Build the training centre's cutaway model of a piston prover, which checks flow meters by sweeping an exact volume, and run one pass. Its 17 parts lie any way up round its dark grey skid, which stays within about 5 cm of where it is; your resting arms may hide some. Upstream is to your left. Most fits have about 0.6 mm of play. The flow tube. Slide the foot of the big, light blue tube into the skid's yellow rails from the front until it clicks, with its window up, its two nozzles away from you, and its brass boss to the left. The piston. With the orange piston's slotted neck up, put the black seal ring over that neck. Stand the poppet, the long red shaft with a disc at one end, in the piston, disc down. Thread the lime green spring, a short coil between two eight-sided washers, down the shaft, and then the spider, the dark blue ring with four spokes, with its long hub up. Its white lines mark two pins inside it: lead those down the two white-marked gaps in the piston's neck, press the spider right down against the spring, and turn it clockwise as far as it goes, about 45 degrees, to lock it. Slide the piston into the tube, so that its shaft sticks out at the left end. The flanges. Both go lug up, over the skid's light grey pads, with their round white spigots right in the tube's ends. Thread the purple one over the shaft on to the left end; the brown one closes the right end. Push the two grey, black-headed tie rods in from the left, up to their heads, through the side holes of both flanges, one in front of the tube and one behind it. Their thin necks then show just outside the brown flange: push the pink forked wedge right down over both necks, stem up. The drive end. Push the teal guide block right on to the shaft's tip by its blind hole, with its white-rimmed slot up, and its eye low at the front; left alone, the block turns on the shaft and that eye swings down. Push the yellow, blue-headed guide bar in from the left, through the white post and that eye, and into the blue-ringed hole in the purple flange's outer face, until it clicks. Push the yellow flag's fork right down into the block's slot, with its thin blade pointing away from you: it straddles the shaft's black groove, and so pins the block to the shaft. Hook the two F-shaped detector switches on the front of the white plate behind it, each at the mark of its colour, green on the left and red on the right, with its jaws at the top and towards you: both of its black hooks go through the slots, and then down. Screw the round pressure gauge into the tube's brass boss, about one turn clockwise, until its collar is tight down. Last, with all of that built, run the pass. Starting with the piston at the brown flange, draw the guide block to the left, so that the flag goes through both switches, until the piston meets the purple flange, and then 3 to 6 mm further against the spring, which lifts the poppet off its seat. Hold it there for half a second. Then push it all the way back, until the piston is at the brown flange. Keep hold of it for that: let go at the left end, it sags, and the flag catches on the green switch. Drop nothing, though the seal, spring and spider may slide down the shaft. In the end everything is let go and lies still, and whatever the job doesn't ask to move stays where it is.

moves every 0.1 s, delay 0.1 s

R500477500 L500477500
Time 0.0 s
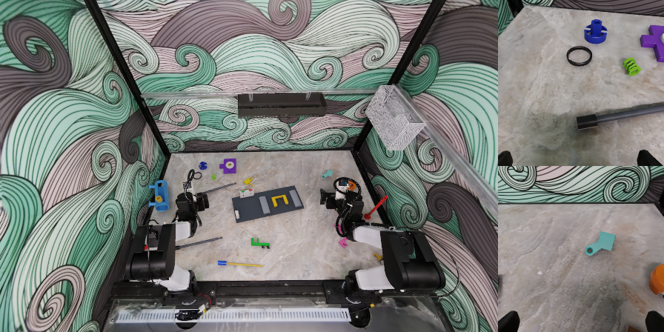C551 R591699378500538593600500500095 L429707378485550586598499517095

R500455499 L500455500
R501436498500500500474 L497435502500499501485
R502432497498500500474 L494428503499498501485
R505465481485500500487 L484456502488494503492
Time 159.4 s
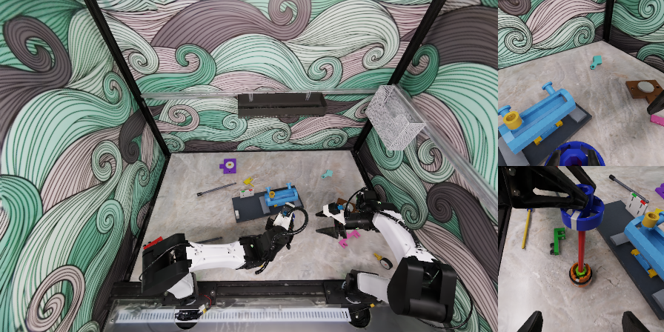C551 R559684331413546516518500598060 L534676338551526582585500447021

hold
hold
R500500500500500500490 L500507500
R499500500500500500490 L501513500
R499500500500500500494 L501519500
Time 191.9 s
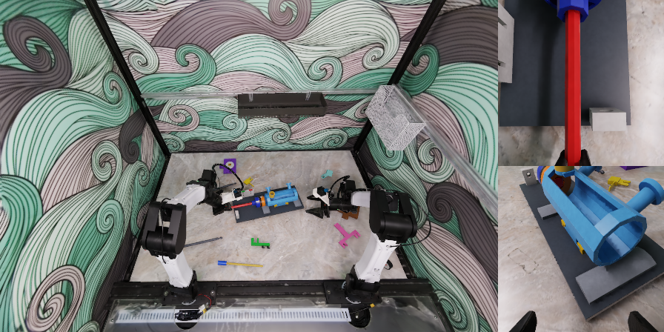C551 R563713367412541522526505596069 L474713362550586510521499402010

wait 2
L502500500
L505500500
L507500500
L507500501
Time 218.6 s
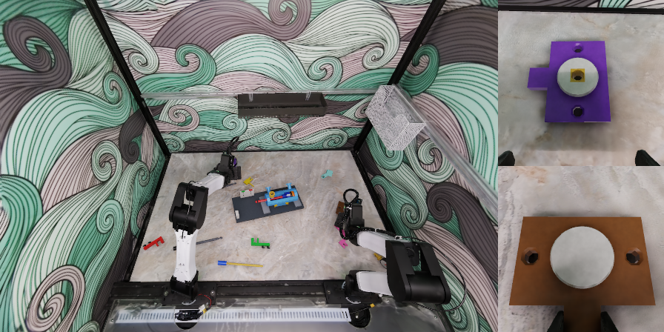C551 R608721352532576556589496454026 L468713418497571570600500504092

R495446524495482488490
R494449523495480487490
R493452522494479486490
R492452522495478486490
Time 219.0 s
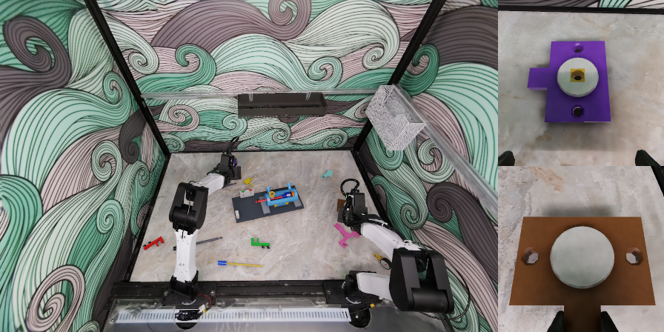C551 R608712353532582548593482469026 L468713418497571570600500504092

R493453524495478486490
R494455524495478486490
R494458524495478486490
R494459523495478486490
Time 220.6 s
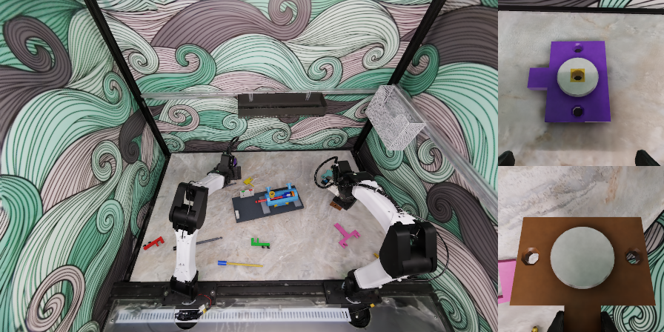C551 R602693359541589520564456563026 L468713418497571570600500504092

R493479524495479487490
R493481523494479488490
R493483522494479488490
R493484522494478488490
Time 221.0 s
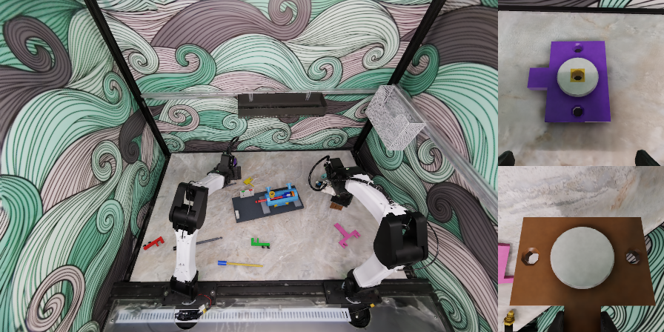C551 R600693361547587516545461580026 L468713418497571570600500504092

R493486521494478487490
R493488522494478487490
R492489523494479487490
R492491524494479488490
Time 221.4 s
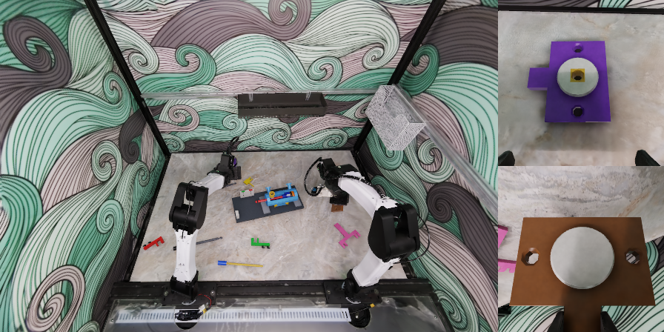C551 R599695362554583513524471593026 L468713418497571570600500504092

R492492524493479488490
R493493523493479488490
R493494523493479488490
R492495522494480489490
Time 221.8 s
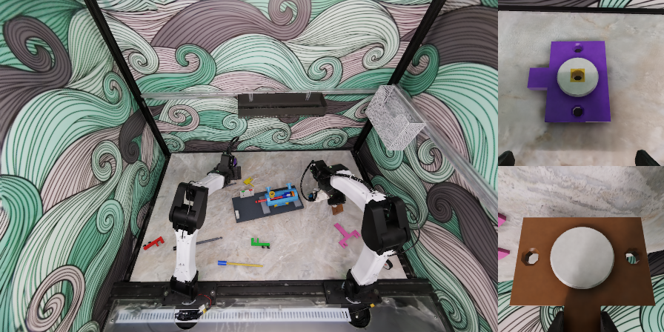C551 R598698364560579511503485599026 L468713418497571570600500504092

R492495522496481490490
R493494522499485492490
R494494522501487494490
R494495520502489494490
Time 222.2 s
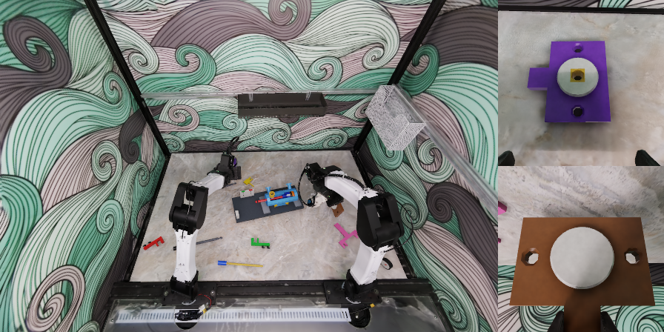C551 R597700366565575511486497599026 L468713418497571570600500504092

R494497519502490495490
R493498517501490495490
R494499516502491495490
R494496515503493496490
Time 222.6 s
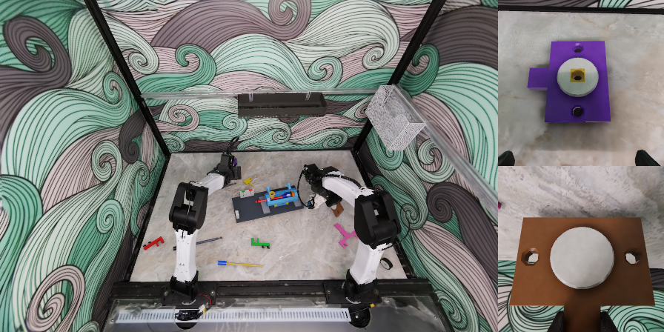C551 R597702367567573512479502598026 L468713418497571570600500504092

R495493515505495497490
R495491515506496498490
R495490515506496499490
R495491515506497499490
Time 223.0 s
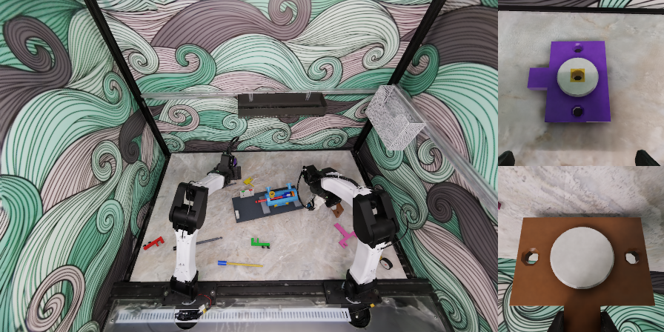C551 R596703367568572513477504597026 L468713418497571570600500504092

R495491514506497499490
R495491513506497499490
R496492511505498500490
R498493509504499500490
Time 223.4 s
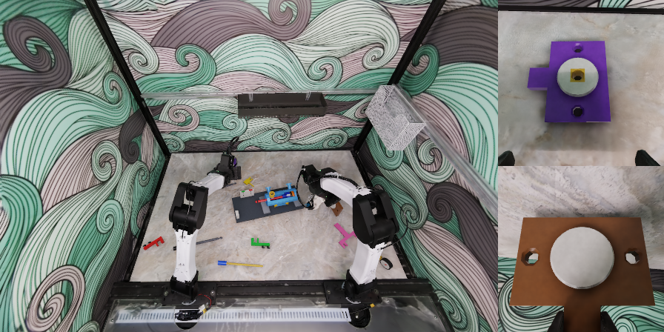C551 R596702369568571516475502597026 L468713418497571570600500504092

R499494505
R500497502
hold
hold
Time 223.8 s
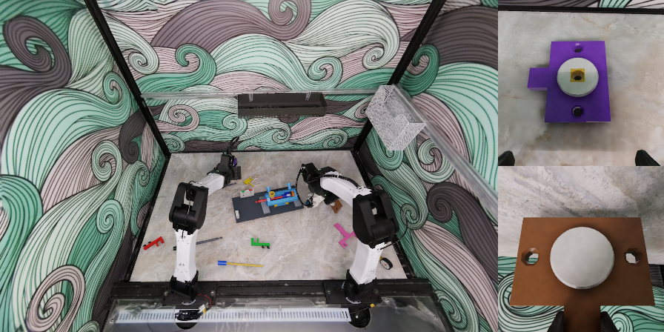C551 R595701371568571519474500597026 L468713418497571570600500504092

hold
R499503499
R499506499
R498508500
R499511499
R499513498499501499490
R500516496
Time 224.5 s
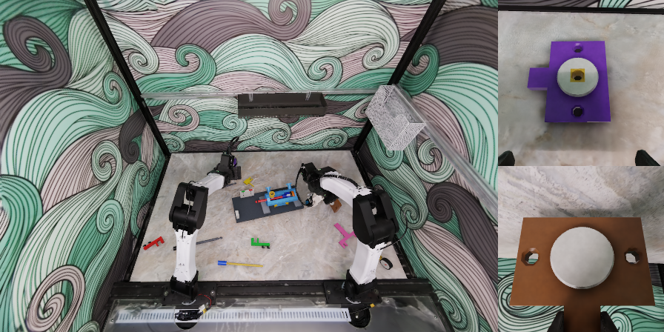C551 R595701372568571520474498596026 L468713418497571570600500504092

R501515495497501498490
R501513495497501499490
R501510495
R501509495
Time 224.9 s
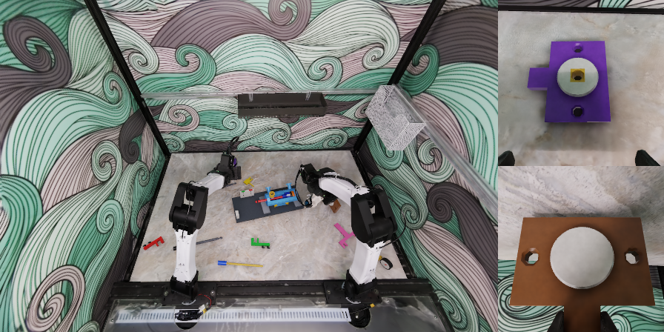C551 R594703372568570520473499596026 L468713418497571570600500504092

R501509495
R501509495
R501508496
R501506497
R500503498
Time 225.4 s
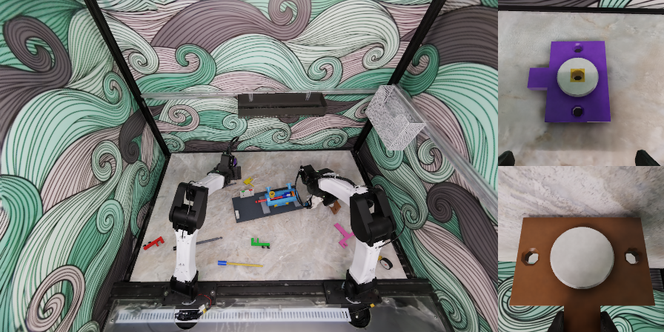C551 R595705371569570518474500597026 L468713418497571570600500504092

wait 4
R500501500
R500503500
R500503500
R500503500
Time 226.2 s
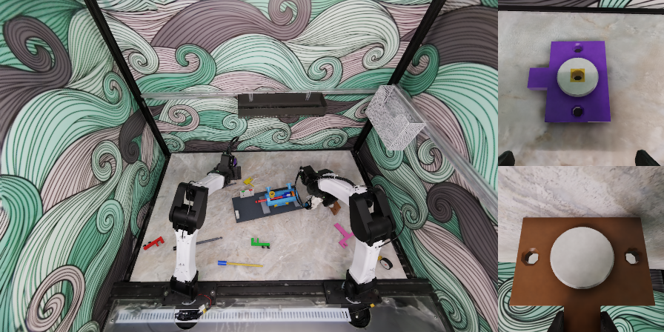C551 R595705371569570518474501597026 L468713418497571570600500504092

R501503500
R501503500
R500503500
R500503500
R499503500
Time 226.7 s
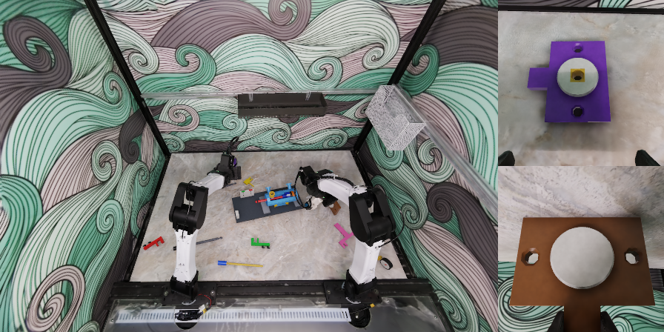C551 R595705371569570518474501596026 L468713418497571570600500504092

R499503500
R499503500
R499502500
R499500500
R499498500
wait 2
R499499500500501501527
R499499500500501501527
R499498500500500501523
R499498500
R500497500
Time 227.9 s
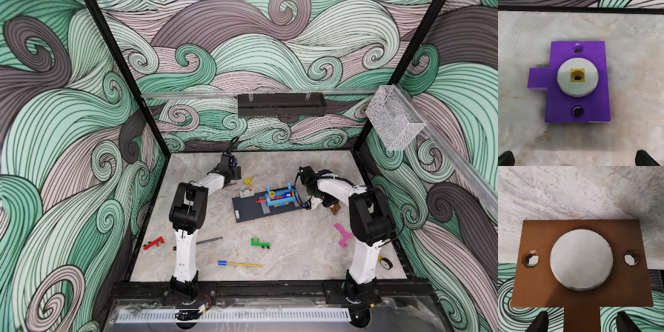C551 R594705371569570518474500597051 L468713418497571570600500504092

R500497500
R500497500
R500497500
R500497500
R500497500
R500497500
R500498500
hold
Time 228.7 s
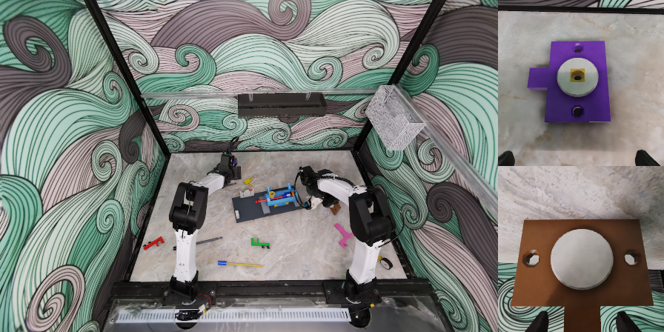C551 R594705371569570518474501597051 L468713418497571570600500504092

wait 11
R496488499
R492478498
R490470497501502501480
R490469494502503502480
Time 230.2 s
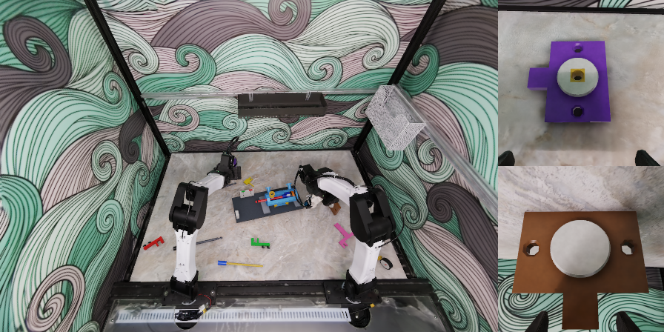C551 R593702371569570518474500597047 L468713418497571570600500504092

R496477491503509507489
R502485489504513512500
R503492490506517516500
R503495491507518518500
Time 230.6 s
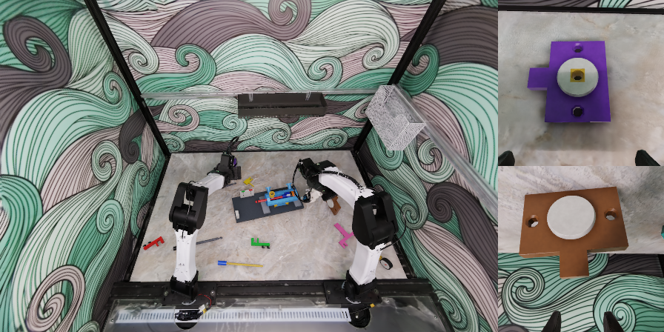C551 R591693371566573518480493598032 L468713418497571570600500504092

R501496492508519519500
R499497494509519519500
R498497495509519520500
R497497496510519520500
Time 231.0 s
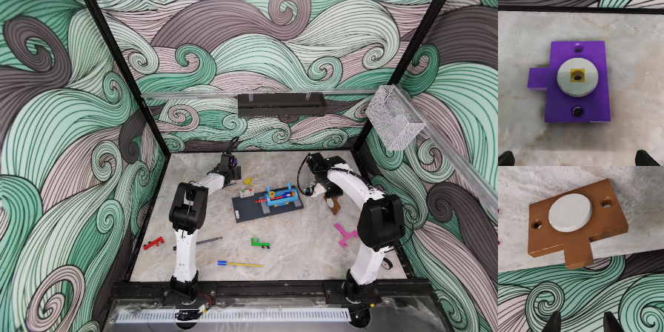C551 R593690369556582514500483599032 L468713418497571570600500504092

R497498496510519521500
R496498497511519521500
R496499498511519521500
R495501499511519521500
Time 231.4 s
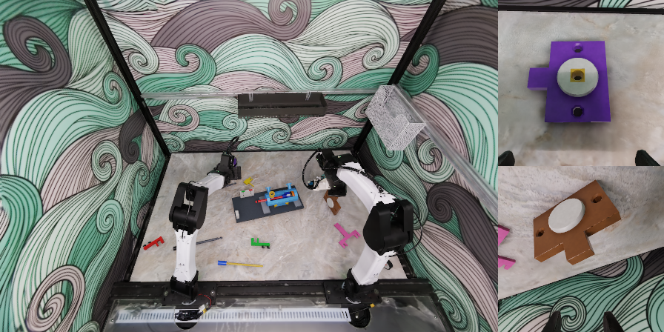C551 R595688368544589513522476595032 L468713418497571570600500504092

R494503500511518521500
R494506501511518521500
R494507501511518521500
R494507502511519521500
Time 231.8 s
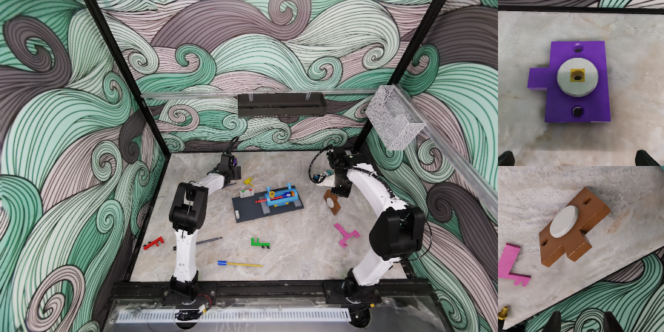C551 R596687366530594515545472585032 L468713418497571570600500504092

R494507504512519521500
R494507505513519522500
R494507506513518522500
R494506507513518522500
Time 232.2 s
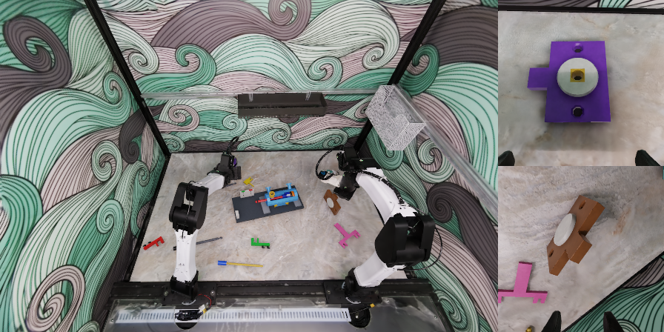C551 R597688364519596519562474574032 L468713418497571570600500504092

R493506509514518522500
R493507509514518522500
R493507509514518522500
R494506511515518522500
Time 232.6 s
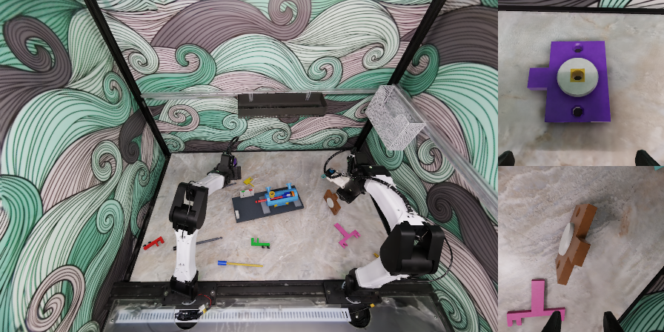C551 R597690363506596526579479558032 L468713418497571570600500504092

R494506512515518522500
R495506513515518522500
R495506513515517521500
R495505514515516520500
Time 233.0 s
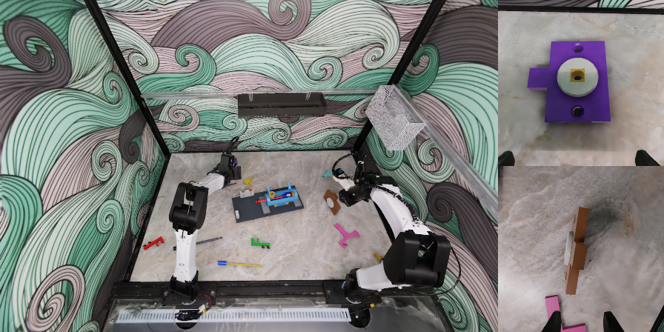C551 R598693362495593536592490538032 L468713418497571570600500504092

R494503514514512516500
R494499515511508512500
R494497515509504508500
R495497513507502506500
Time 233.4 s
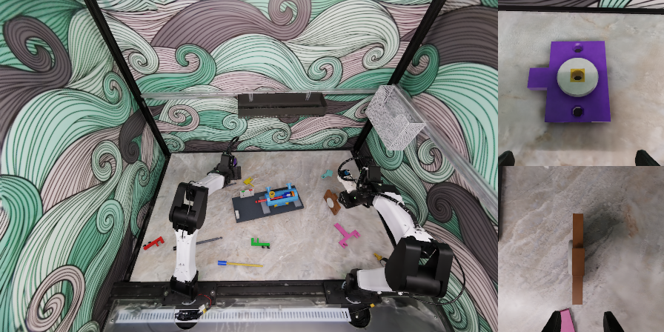C551 R597694362491590543596497528032 L468713418497571570600500504092

R496499511506501505500
R496500509505500504500
R497500507504500503500
R498499505503500502500
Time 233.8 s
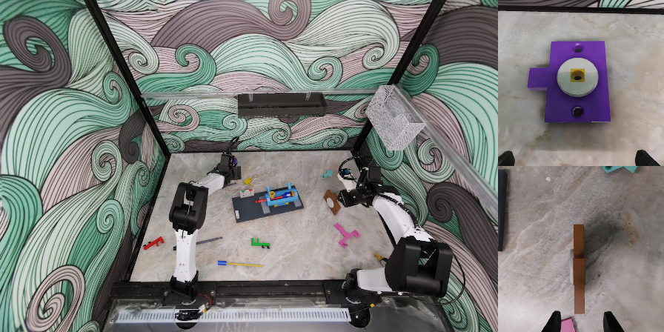C551 R597694364488588546596499527032 L468713418497571570600500504092

R499499503
hold
hold
hold
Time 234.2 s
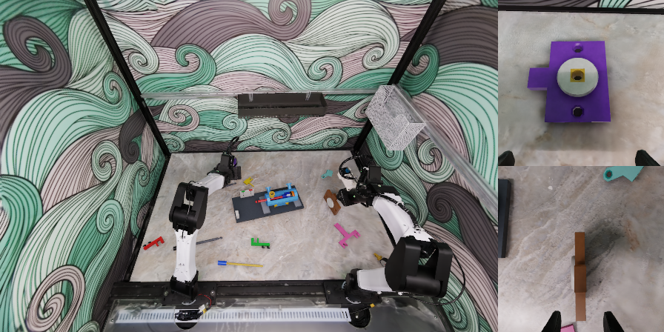C551 R596693366487586549596500526032 L468713418497571570600500504092

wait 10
R498511505
R496519509499499500500
R494522512
R495522515
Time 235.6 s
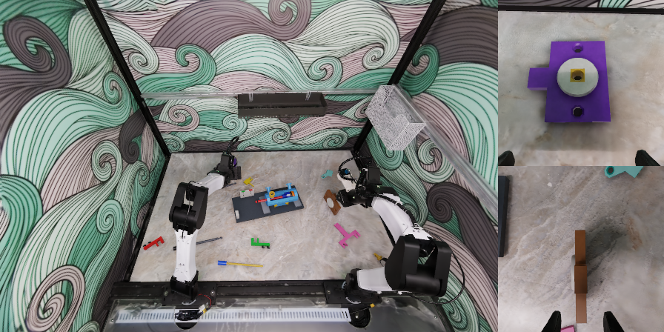C551 R596696366487587547596500526032 L468713418497571570600500504092

R495517516
R497514516
R498511514
R498511512
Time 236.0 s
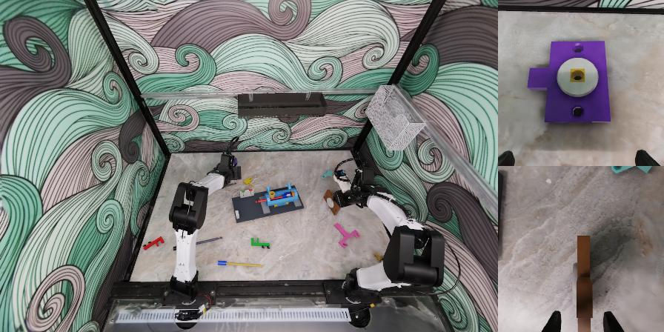C551 R595702368486587547596501527032 L468713418497571570600500504092

R498510511
R498511511
R498512510
R498510509
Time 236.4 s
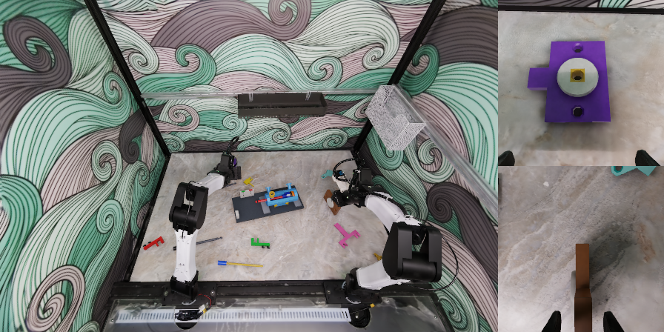C551 R594704370486587547596501527032 L468713418497571570600500504092

R498508507
R499505506
R499505505
R499505505
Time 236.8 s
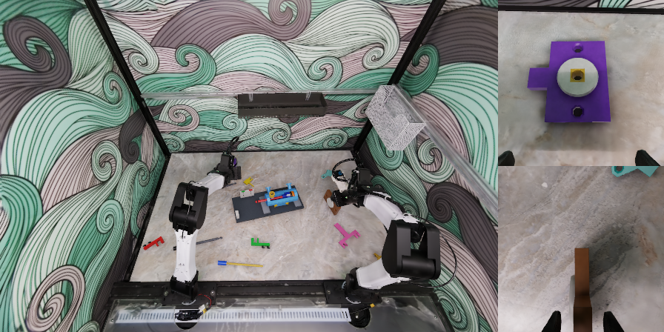C551 R594705371486587548596500527032 L468713418497571570600500504092

R498505504
R499504503
R499502503
hold
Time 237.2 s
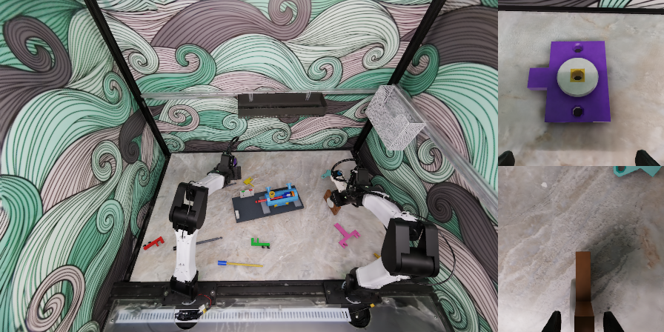C551 R594706372487587548596500527032 L468713418497571570600500504092

hold
hold
hold
hold
R500499500500499500468
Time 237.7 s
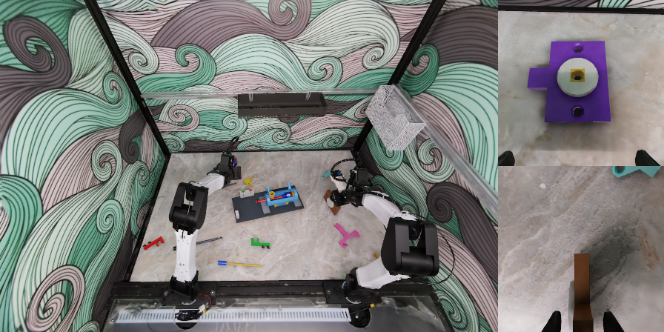C551 R594706372487587548596500527032 L468713418497571570600500504092

R500499500500499500468
R500499500500499500488
R500499500500499500488
R500499500500500500488
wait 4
R500486499
R499472499
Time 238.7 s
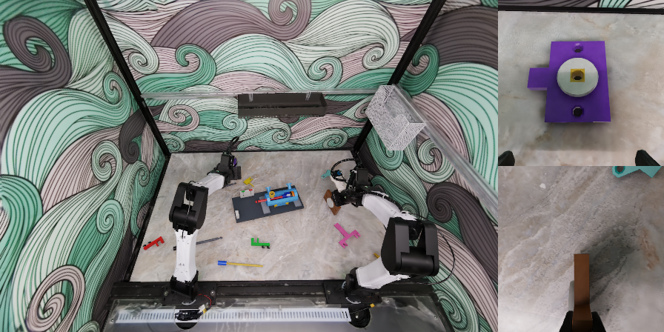C551 R594706372487587547596500527012 L468713418497571570600500504092

R486462503
R474455509503501500490
R462461510503502500490
R460471509503505501490
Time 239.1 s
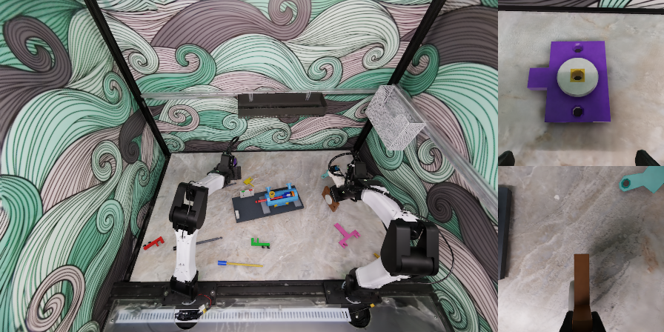C551 R588699374486588546596500529012 L468713418497571570600500504092

R466479508502507501490
R468488511502508500490
R468493514502509500490
R468498516502508500490
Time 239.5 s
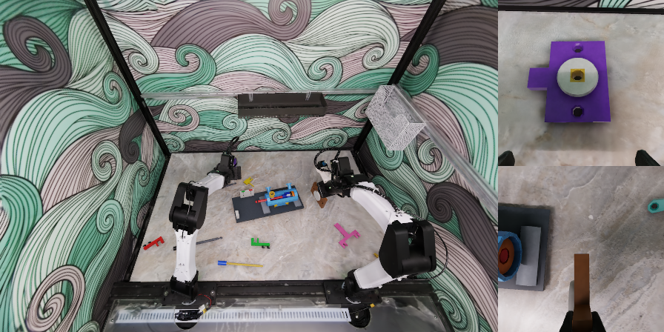C551 R574694375486588546596501529012 L468713418497571570600500504092

R481497513502508501490
R486496514504508501490
R488495515505507501490
R487496516506506500490
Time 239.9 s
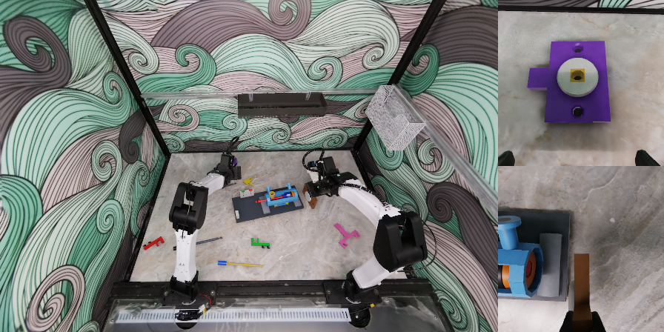C551 R566697376488589543597501525012 L468713418497571570600500504092

R485496516506504501490
R489493515506504501490
R492491516507504501490
R493491516507504501490
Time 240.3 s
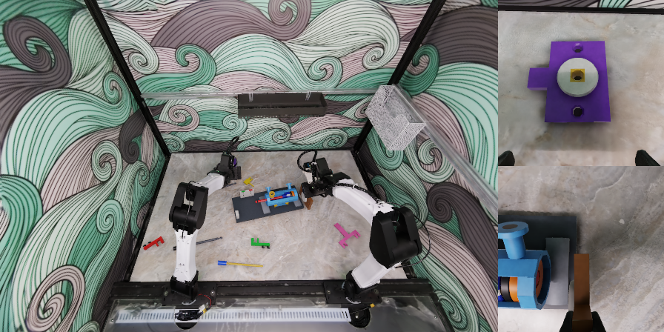C551 R562700378489590543597501523012 L468713418497571570600500504092

R492492515507503501490
R492493514506503501490
R492493514506503500490
R493492514506503500490
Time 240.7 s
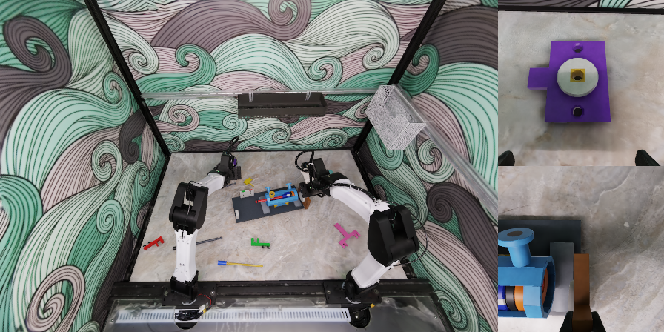C551 R560701378489589543597501522012 L468713418497571570600500504092

R495491513506503501490
R498489513506503501490
R499488512506503501490
R499489512506502501490
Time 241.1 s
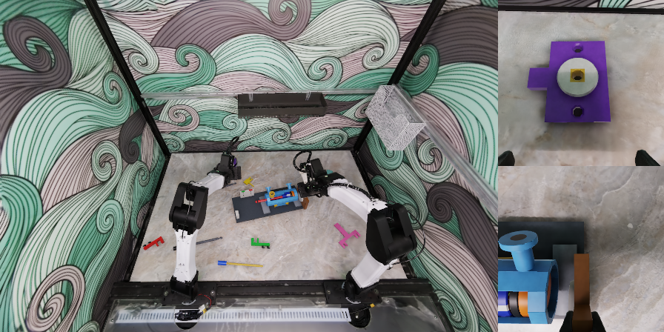C551 R559701379490589544598501522012 L468713418497571570600500504092

R499489512506502501490
R499490510505502501490
R499493507504501500490
R500496504
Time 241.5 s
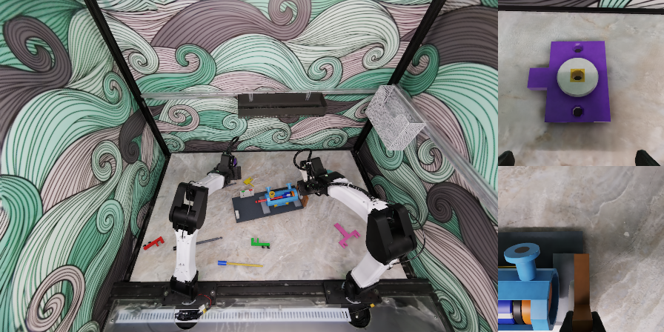C551 R558699381490588547598500520012 L468713418497571570600500504092

hold
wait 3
R496501499
R494502498
R491503498
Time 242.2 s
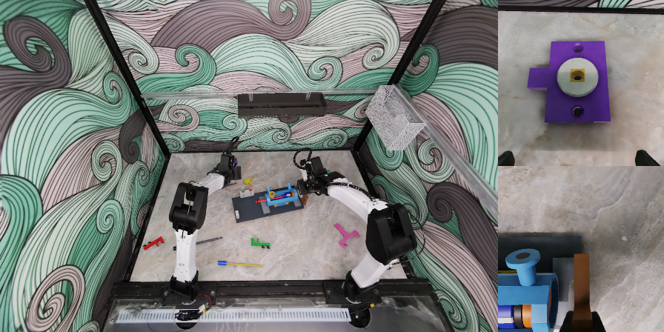C551 R558699382490587549598500520012 L468713418497571570600500504092

R493504499
R495505499
R496507500
R497507500
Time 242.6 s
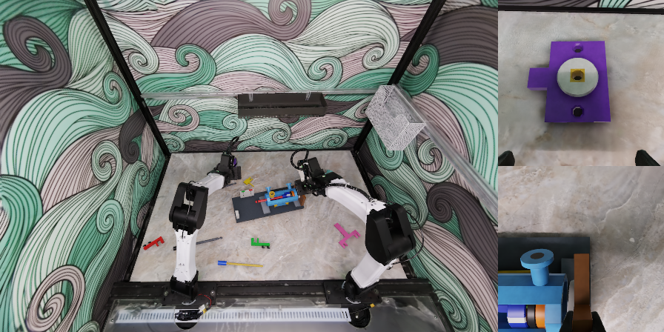C551 R555699381490586549598500521012 L468713418497571570600500504092

R498507499
R500505499
R501504499
R501505499
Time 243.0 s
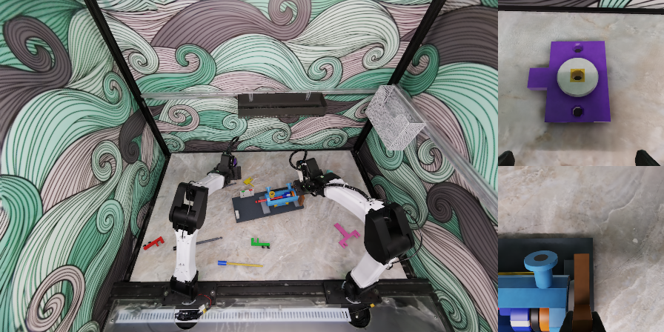C551 R554699382490586549598500521012 L468713418497571570600500504092

R501505499
R501505499
R501504498
R501503498
R501503498
R501503498
R501503498
R501503498
R501502498
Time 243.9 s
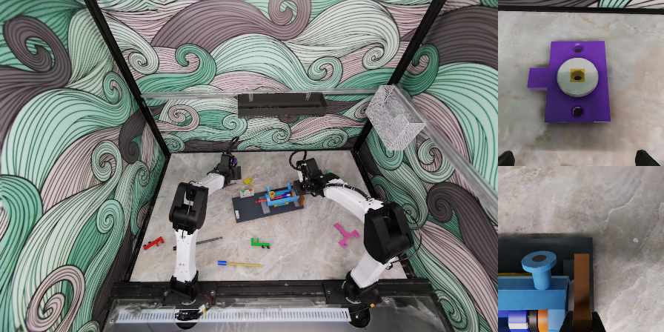C551 R554700382490587549598500520012 L468713418497571570600500504092

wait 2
R498501498
R495501497
R495501497
R493501497
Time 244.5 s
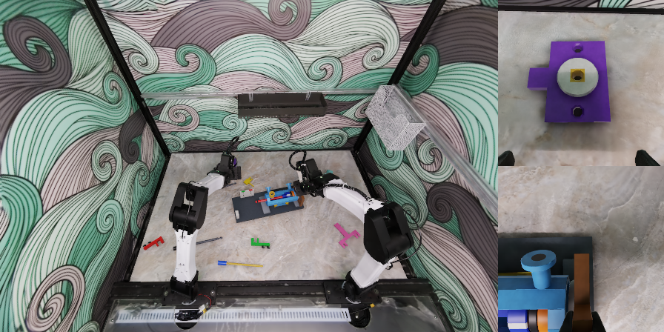C551 R554700381491587549598499520012 L468713418497571570600500504092

R492501498498500501490
R493501498
R495501499
R495501499
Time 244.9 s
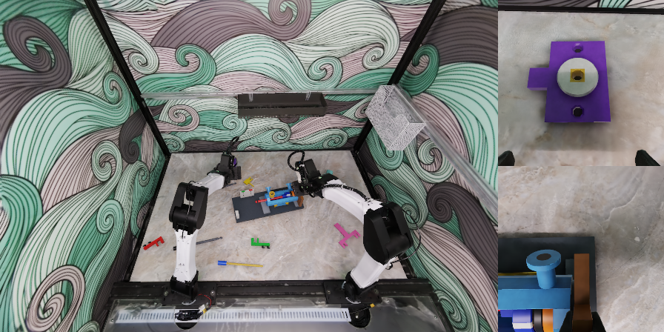C551 R553700381491586550598498520012 L468713418497571570600500504092

R495501499
R495501499
R495501499
R496501498
R496501498
